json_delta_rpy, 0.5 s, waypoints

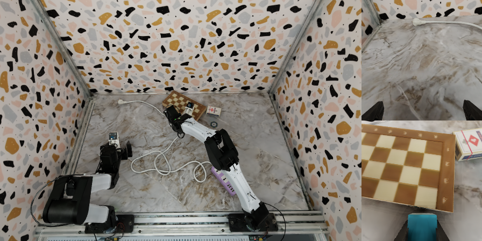R 515 -48 30, 64 -32 -70, -44 -90 1, 28. L 352 309 76, 90 11 -43, 9 -99 -7, 95. Camera -122 -4 964, 57 0 -82, -1 -100 -1

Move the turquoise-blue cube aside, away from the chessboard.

{"right": {"position": {"x": -9.3, "y": 12.5, "z": 8.4}, "rotation": {"roll": 0.2, "pitch": 0.6, "yaw": 0.4}, "grip": 0.25}, "left": {"position": {"x": 0.0, "y": 0.1, "z": 0.0}}}
